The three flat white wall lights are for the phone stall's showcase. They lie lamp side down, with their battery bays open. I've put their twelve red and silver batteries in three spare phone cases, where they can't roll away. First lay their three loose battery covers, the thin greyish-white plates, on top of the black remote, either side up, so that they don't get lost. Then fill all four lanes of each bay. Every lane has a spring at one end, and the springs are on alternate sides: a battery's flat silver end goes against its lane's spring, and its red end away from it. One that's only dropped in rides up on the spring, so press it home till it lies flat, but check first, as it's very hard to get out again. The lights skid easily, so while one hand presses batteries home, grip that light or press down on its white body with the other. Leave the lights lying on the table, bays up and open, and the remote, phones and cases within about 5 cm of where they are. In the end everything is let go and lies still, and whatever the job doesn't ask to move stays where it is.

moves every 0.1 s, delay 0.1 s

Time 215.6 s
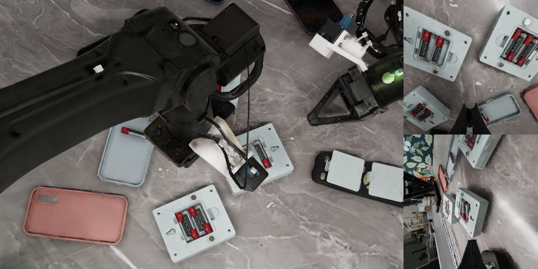C569 R531663319419554476547583531000 L495664304507599491426499432009

L528501494495517497500
L526504492495518497500
L521506490495517497500
L521506491496516497500
L517506491496514498500
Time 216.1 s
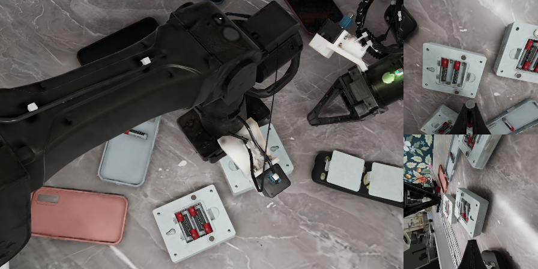C569 R531663319419554476547583531000 L506665304508599487414500449009

L514506492496512498500
L511507493497510498500
L507508492497509498500
L507508492497508498500
L508509493497507498500
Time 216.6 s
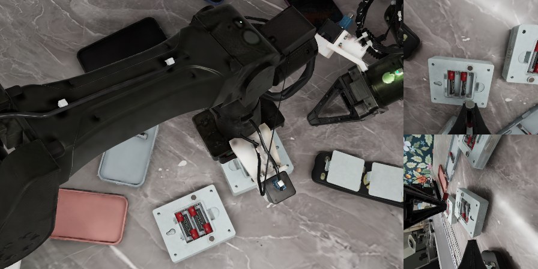C569 R531663319419554476547583531000 L510667304508598485409502459009

L509510493497507498500
L508509493497507498500
L507505494497505498500
L506501494498504498500
L505500494498502498500
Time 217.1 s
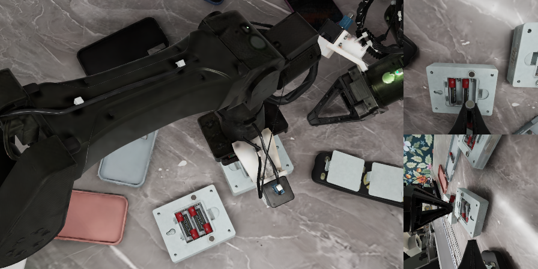C569 R531663319419554476547583531000 L512670303508598483406502465009

L504500494498502499500
L504500494498502499500
L503500495
L501501496
L499501498
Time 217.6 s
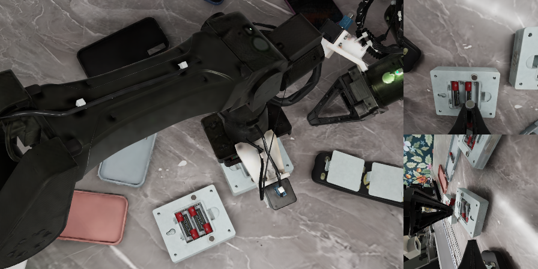C569 R531663319419554476547583531000 L513670302509598482406503467009

L499501499
L498501499
L498501499
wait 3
L498504498499500501500
L497508497498500502500
L497510497498500503500
L497511497498500503500
L496511497498500503500
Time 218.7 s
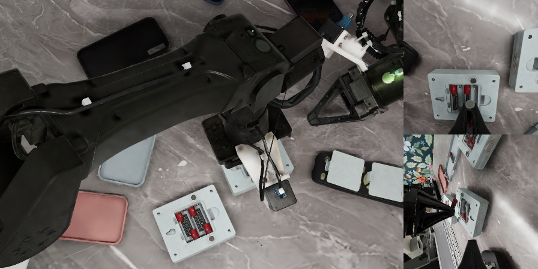C569 R531663319419554476547583531000 L513672302508598480406501467009

L496510497498500503500
L497508497
L497508497
L497507497
L497505498
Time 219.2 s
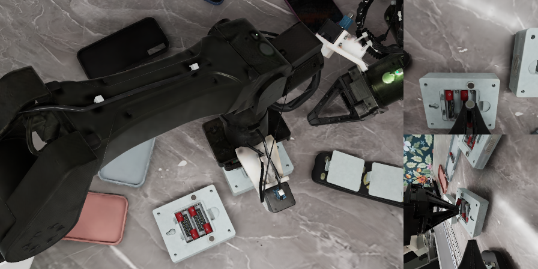C569 R531663319419554476547583531000 L512674301506598479406499467009

L497505498
L497505498
L498505498
L498505498
L498505498
L499503499
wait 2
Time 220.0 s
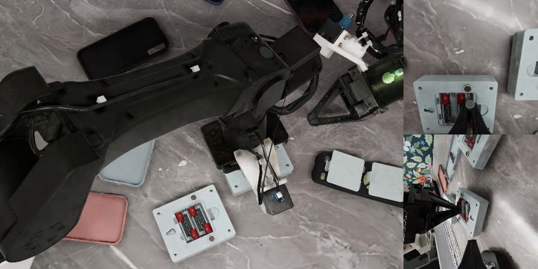C569 R531663319419554476547583531000 L512675301505597478406498467009

hold
L500500500500500500506
L500500500500500500506
hold
hold
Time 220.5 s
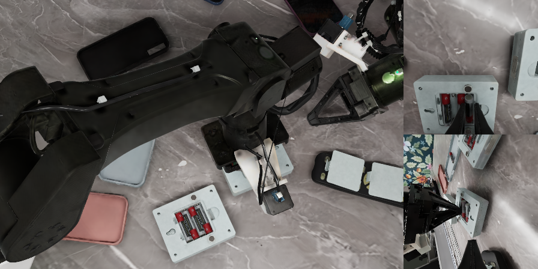C569 R531663319419554476547583531000 L512675301505597478406498467014

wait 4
L499486502502498498500
L499473504504497496500
L486467508505490499500
L473462511506483501500
L474466510505485502500
L465475514505482504507
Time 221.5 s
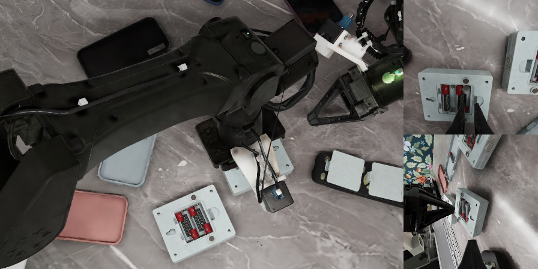C569 R531663319419554476547583531000 L509671302507598480408499461014

L460485516505480505507
L464489513504482505500
L463487517506481504500
L463486520508480503500
L468487516507483503500
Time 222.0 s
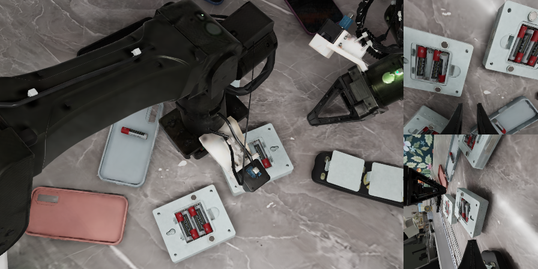C569 R531663319419554476547583531000 L497669306504598483418493443020

L465487519508481503500
L464487521509480503500
L468488517508483502500
L466491519509481503500
L467493519510480503500
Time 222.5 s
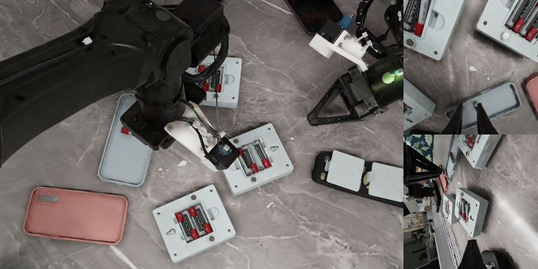C569 R531663319419554476547583531000 L484669311502599487433491426020

L473494516509483502500
L477499516509483502500
L484503515509485501500
L486506513509485502500
L488504513509486501500
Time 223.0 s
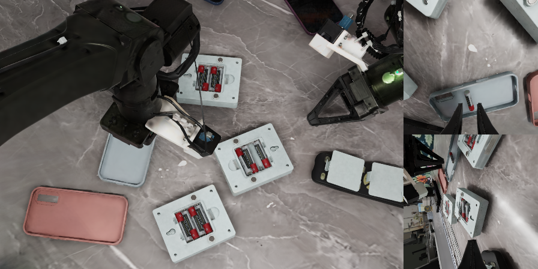C569 R531663319419554476547583531000 L475673314499600491449492414020

L491502514509488501500
L493501513509490500500
L494500512508491500500
L494501511507492500500
L494500511507492500500
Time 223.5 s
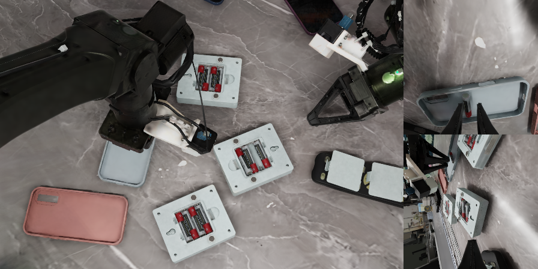C569 R531663319419554476547583531000 L473678315499600494458494409020

L494501511506492501500
L494500510506493501500
L495498510505495501500
L494498508504496501500
L494497507504496501500
